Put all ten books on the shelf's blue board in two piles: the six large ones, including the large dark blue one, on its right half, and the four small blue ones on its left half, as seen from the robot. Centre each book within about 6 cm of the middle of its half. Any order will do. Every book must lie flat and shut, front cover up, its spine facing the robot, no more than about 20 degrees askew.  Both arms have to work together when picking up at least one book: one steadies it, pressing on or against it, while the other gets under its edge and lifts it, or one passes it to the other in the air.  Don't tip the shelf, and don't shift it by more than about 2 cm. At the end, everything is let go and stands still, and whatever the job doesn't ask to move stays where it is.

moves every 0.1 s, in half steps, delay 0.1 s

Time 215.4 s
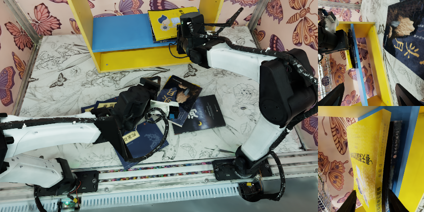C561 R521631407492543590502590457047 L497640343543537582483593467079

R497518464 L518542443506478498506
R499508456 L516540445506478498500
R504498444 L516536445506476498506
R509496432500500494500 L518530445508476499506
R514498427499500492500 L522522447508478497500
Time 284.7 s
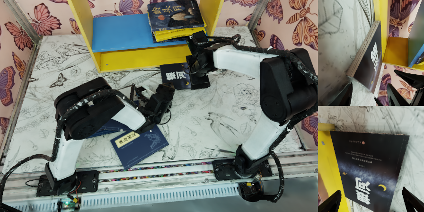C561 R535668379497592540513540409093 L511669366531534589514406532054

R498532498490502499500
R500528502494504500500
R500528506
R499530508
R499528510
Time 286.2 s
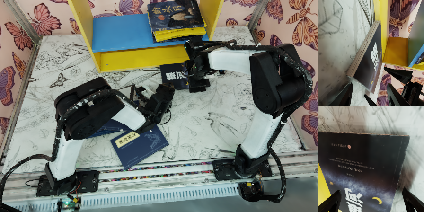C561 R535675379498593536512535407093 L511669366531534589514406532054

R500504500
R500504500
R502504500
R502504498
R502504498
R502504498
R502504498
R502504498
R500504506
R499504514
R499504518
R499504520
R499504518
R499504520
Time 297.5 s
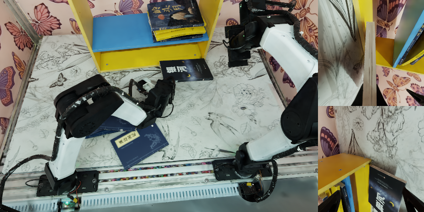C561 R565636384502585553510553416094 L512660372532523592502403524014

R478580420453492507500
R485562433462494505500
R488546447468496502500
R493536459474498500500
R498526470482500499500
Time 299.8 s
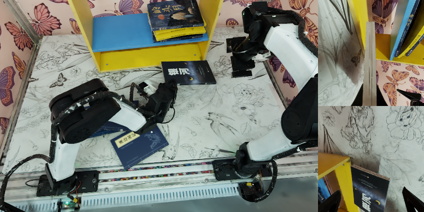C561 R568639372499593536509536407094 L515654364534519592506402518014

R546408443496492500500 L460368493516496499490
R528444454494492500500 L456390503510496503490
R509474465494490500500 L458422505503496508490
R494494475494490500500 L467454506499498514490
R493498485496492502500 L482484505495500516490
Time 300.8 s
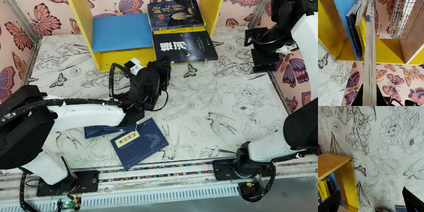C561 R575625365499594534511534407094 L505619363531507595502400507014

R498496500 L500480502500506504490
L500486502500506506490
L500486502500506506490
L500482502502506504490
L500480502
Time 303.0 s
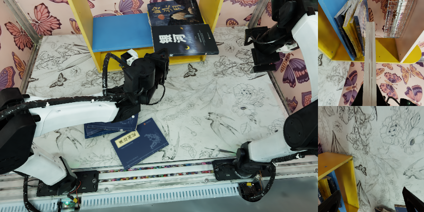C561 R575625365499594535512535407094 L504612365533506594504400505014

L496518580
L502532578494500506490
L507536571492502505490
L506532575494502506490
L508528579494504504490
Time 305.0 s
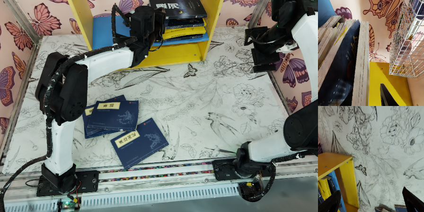C561 R575625365499594535512535407094 L502614414530511595504401510037

L498542494463500513507
L495552486457500517500
L492556479450500518500
L492556479455500517500
L488560477459498517500
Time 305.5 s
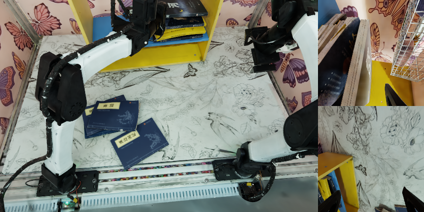C561 R575625365499594535512535407094 L503611413530525592508403524048

L486572475459498517500
L488572477463498517500
L489564481471498514500
L493560487477498510500
L495562490479500510500
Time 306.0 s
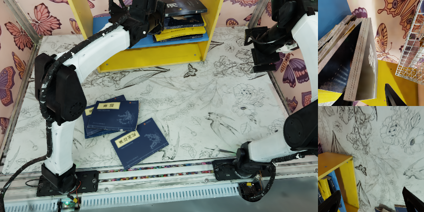C561 R575625365499594535512535407094 L501612411529538588512407536048

L497556492483500509500
L496550494485498507500
L498544496487498507500
L498538498490498505500
L500532500494500506500
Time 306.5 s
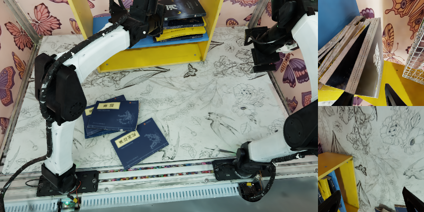C561 R575625365499594535512535407094 L501616409528544585515410542048

L500524502
L500516502
L500510502
L500508502
L500506502
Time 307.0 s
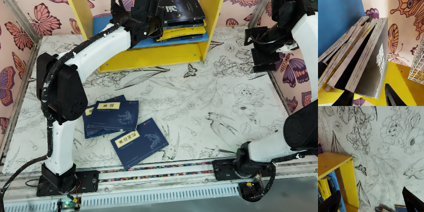C561 R575625365499594535512535407094 L501618409527546585516411543048

L500506502
hold
hold
hold
hold
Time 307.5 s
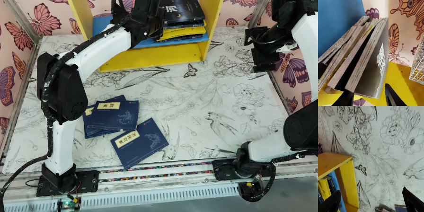C561 R575625365499594535512535407094 L501618410527546585516411543048

hold
L500504498486504505500
L500504494473508510500
L496504480467512512500
L489506461465514511500
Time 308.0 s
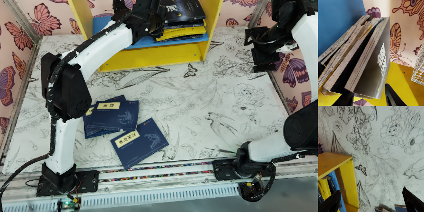C561 R575625365499594535512535407094 L502619411527550582518413547048

L480512440475510508500
L479516434488508503500
L474520420504506496500
L473526410513504493500
L474502418514506501485
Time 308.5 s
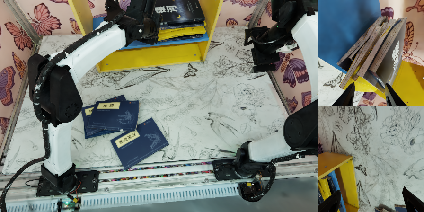C561 R575625365499594535512535407094 L494629398527561575525421556048

L479450430516508507485
L478420440515508511492
L465440431507510519495
L456480420494512524495
L452512414484514529500
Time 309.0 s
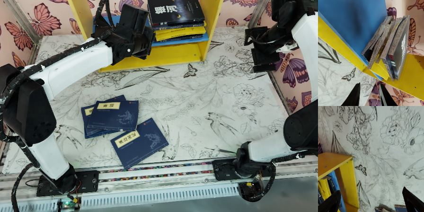C561 R575625365499594535512535407094 L490624386527558577533420549029

L452528412480518529500
L453532408478522526500
L453534406476526524500
L467520427481520517500
L467520429481520517500
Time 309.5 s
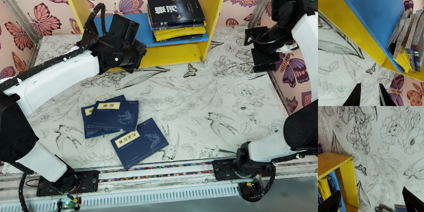C561 R575625365499594535512535407094 L482630372525570567551432552029

L462526425479522516500
L453536410474524520500
L463524429479518514500
L463522427479520514500
L460528421477522516500
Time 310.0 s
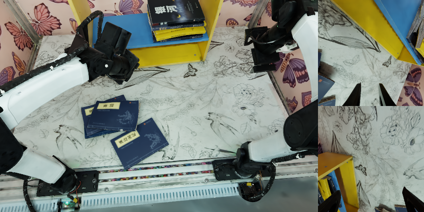C561 R575625365499594535512535407094 L477635362525577558562441552029

L451538406472524520500
L463526425479518516500
L463526425477518516500
L458532419475520518500
L449540404472524520500
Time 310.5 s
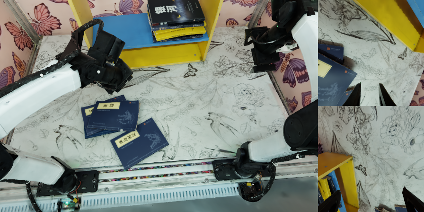C561 R575625365499594535512535407094 L470641350523585547574453549029

L458528423477518516500
L460526423477518516500
L458530419475520518500
L447540402470522520500
L458530421475516516500
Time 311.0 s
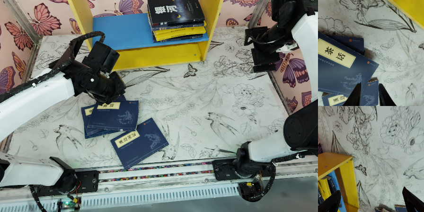C561 R575625365499594535512535407094 L463647339518592536584466543029

L458528419475516516500
L454530414473518518500
L445538400468522522500
L456528418473516516500
L456528416473516518500
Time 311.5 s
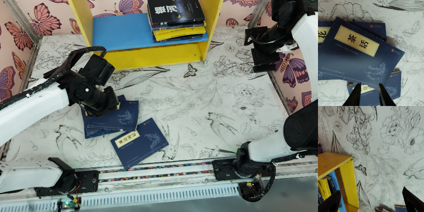C561 R575625365499594535512535407094 L457652329513596526590478537029

L452530412472518520500
L443536397468522524500
L454526416475516518500
L454532422475516518500
L454544422474516520500
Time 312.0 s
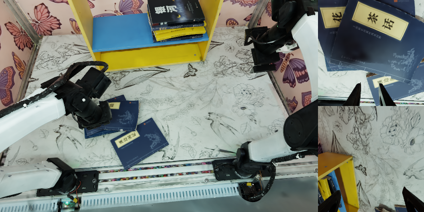C561 R575625365499594535512535407094 L451658317507599515595489528029

L457540427476512520500
L466544445481508517500
L475542464487504511500
L478548472489502509500
L484532477491502507500
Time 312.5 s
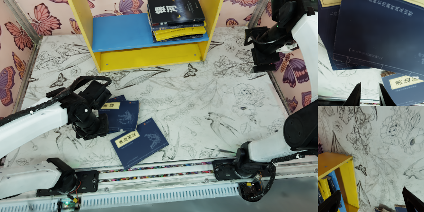C561 R575625365499594535512535407094 L447667310502600508597496522029

L487526483491500507500
L489522485494500506500
L485526481491498507500
L484524479491498507500
L485520481491498507500
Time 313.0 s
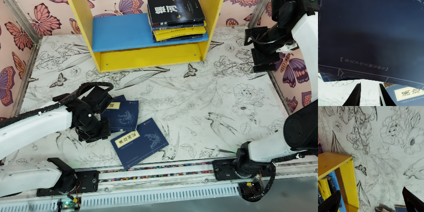C561 R575625365499594535512535407094 L447673310502600508598496521029

L485520481491498507500
L484520479489498507500
L484520479489498507500
L484512477489498507500
L484506479489498507500
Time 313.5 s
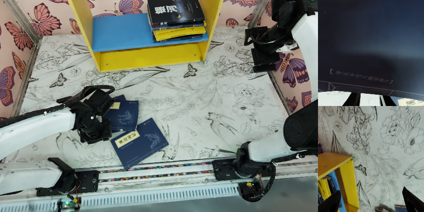C561 R575625365499594535512535407094 L447677310502600508598497521029

L486502479491498507500
L486502479491498507500
L486502479492498505500
L483502481492498505500
L485502481492498505500
L487500483492498505500
L489500485494498506500
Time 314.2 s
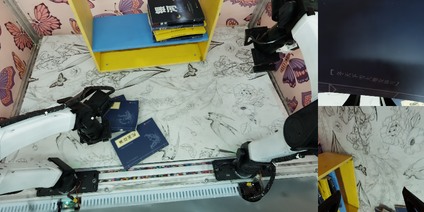C561 R575625365499594535512535407094 L446677309500600506598498521029

L493500489496498504500
L496500494
hold
hold
hold
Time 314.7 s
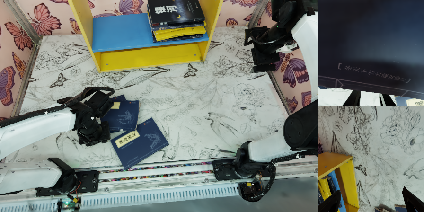C561 R575625365499594535512535407094 L445677308499600505598500521029

hold
R475516510504496502488 L499500514500502500500
R452532520508490505488 L498500524500504500500
R434542527510486505493 L497500536500506500500
R431542537516486505488 L499496542502518498522
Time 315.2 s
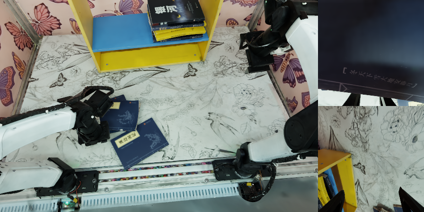C561 R569630365496594535517535408082 L444678309498600502597501522029

R432536545519488507488 L498496548504528498522
R432534547519490507493 L500498552506536496511
R432532549521490508487 L504498556506538494523
R430536551521490508488 L506498557508538495523
R430540551519488507494 L510498559510538495512
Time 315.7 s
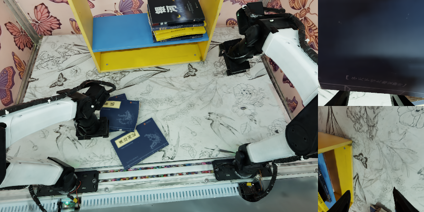C561 R555638369489591540524542412062 L441677313498600500600502509066

R430542553518488507488 L513498563510540495520
R428546555518488507488 L515498573511540493519
R428548553518488507493 L514498577511542493510
R426546551518488507488 L516498581511540493500
R426544553519488507488 L520498588513540493500
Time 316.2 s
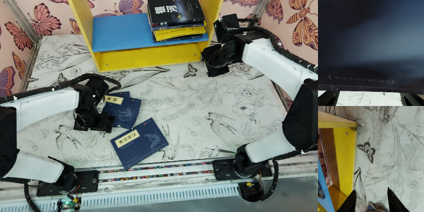C561 R539648375481587546532550419042 L441677320498600498599501486092

R426544553519488507493 L521496594513538493500
R426544553519488507487 L525496594515530493500
R426544553519488507488 L529496594515524493500
R426542551519488509494 L529496590513520493500
R426544551519488509488 L534496587513512493500
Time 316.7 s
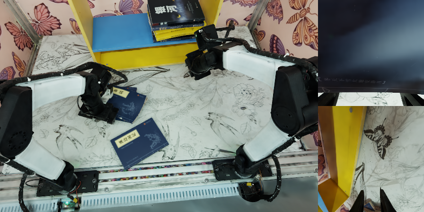C561 R526657381473583549537556426024 L443677331499600499596500472092

R424544548519488509488 L538496583511506493500
R422544548519486507493 L540496579510502495500
R422542546519486507488 L544496576508494495500
R422540548519486509488 L547496572508484495500
R420534552521484510500 L549496568508480495500
